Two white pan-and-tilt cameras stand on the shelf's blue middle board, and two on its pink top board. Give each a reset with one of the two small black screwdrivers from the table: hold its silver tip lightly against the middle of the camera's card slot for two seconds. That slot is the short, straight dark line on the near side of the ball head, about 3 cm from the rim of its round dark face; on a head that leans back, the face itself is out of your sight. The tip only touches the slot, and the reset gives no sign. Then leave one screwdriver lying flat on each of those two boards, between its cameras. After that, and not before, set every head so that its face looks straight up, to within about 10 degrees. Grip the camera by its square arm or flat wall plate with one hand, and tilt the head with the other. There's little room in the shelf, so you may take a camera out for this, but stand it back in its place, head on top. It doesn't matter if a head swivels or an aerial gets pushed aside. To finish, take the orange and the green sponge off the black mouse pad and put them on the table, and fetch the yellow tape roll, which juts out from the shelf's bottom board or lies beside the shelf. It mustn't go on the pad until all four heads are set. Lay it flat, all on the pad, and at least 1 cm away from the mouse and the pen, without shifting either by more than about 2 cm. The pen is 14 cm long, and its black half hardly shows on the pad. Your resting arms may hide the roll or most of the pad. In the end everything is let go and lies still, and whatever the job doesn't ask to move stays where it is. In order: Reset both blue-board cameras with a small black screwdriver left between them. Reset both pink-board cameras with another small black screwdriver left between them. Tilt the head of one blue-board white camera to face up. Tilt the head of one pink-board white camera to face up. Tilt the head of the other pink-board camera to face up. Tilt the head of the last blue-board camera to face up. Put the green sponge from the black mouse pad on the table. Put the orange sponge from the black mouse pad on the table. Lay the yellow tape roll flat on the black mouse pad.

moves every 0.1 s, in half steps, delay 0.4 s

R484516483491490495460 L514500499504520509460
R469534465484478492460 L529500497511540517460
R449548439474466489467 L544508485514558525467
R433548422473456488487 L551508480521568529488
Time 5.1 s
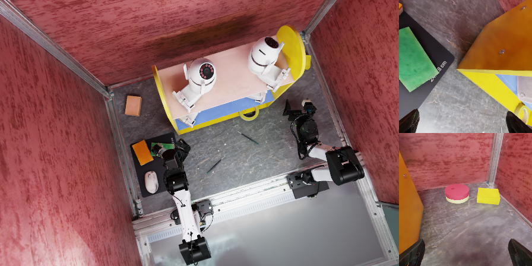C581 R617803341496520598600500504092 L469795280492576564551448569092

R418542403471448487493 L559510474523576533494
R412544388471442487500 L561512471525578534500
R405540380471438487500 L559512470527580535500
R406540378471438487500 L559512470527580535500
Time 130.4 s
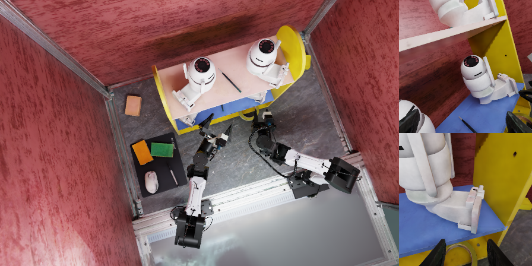C581 R569785323498517598600497503043 L521754306548485586583540461091

R506492539502520501500
R511498535502514501500
R515504528499510497500
R514504525501508498500
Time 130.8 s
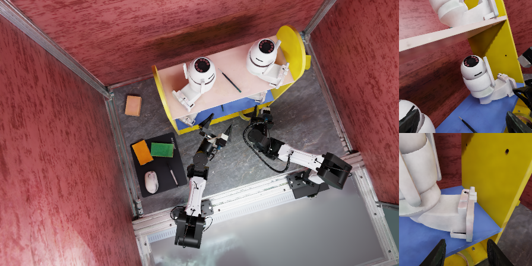C581 R569785328513517598599497487043 L521754306548485586583540461091

R504498518
R498496512
R495494506
R493496505
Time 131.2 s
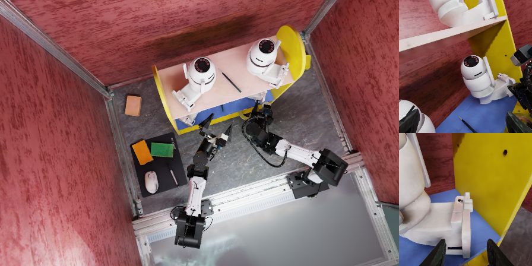C581 R571786333520517596598497480043 L521754306548485586583540461091

R495496504
R495496504
R495496504
R496496503
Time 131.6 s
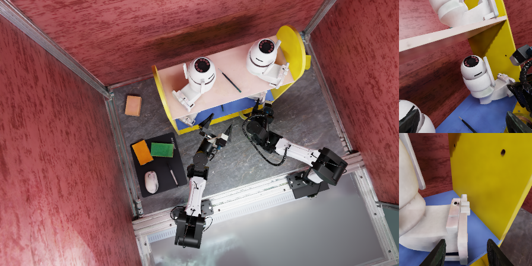C581 R572786335521517596598498479043 L521754306548485586583540461091

R499498502498500499460
R502500501499500497460
R503502499499500497477
R503502499498500499492
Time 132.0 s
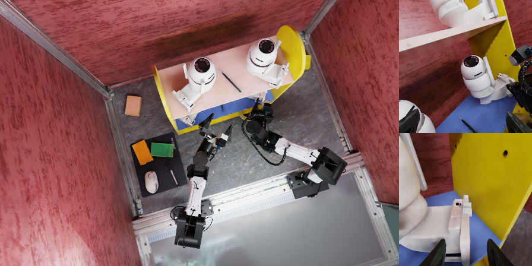C581 R571786335521517596598498479043 L521754306548485586583540461091

R503502499498500499491
R501502498498500499491
R503502499
hold
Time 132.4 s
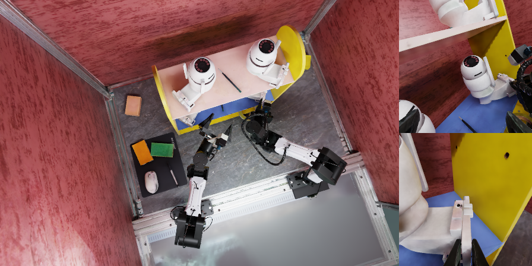C581 R571786335521517596598498479010 L521754306548485586583540461091

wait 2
R503490499497500496491
R504478497497500494491
R490460502500494500491
R478444504504486505491
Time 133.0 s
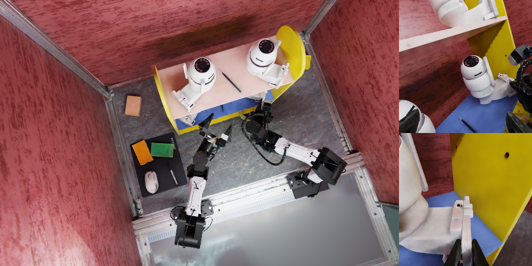C581 R571786335521517596598498479010 L521754306548485586583540461091

R473448504505474507491
R470452502506462510491
R470458498507452513491 L525500513505494498500
R468464492508446515491 L548500525514490496500
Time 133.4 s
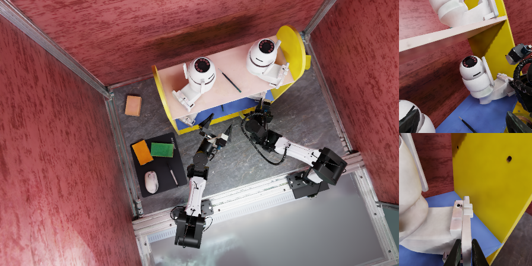C581 R571785335521518596598495480010 L521754306548485586583540461091

R463464489508446515491 L570514530509494496500
R458466489508448515491 L566530533503494499500
R456464488509450516491 L556532527500496500500
R456466486509458516491 L534518520
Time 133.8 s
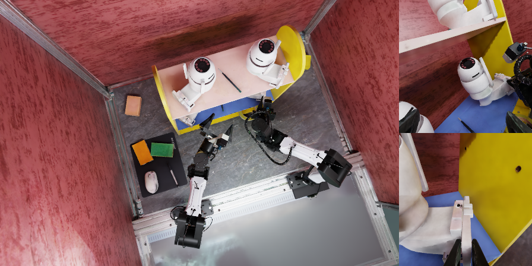C581 R572783337511521597599491491010 L523754306549483586583540461091

R455466483509450516491 L512512515502494501500
R451466481508442515491 L497506510502492501500
R452466479508434515491 L494502508503494499500
R450466476509430514491 L495504506
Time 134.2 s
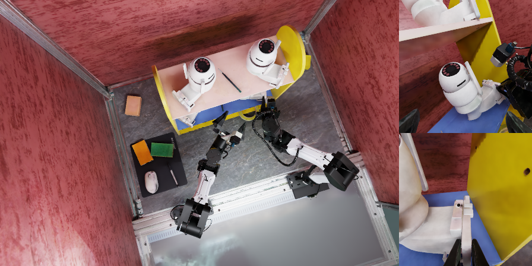C581 R573784338495522597599492507010 L536758309551483584582540459091

R449466473509430514491 L497506505
R448464470511428513491 L496508507
R452462470511432513491 L497510505
R454462471511436513491 L498508504
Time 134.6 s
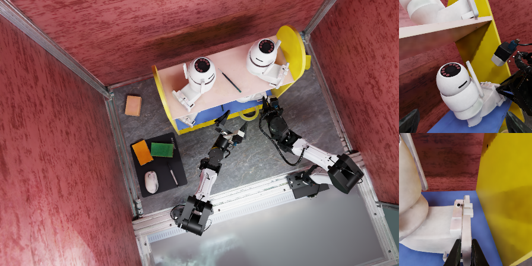C581 R573784338479524595597494523010 L537758310550482585582540460091

R457462470511442513491
R461462471511446513491
R464456474515456515491
R468450479517462516491
